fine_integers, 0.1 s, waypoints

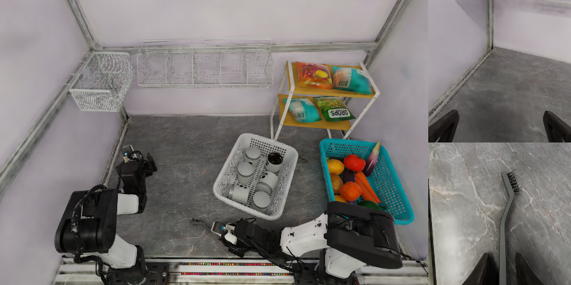R 124 20 16, 33 67 -67, 93 -33 14, 32. L 391 371 117, 91 31 -28, 33 -94 5, 93. Camera -120 39 852, 63 2 -78, 1 -100 -2
12400,2046,1609,-20567,-15554,-10328,3203,39088,37114,11694,-23522,-4468,-17725,9260

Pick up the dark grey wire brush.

12100,1316,653,-20945,-15901,-9938,3118,39093,37115,11709,-23517,-4469,-17732,9260
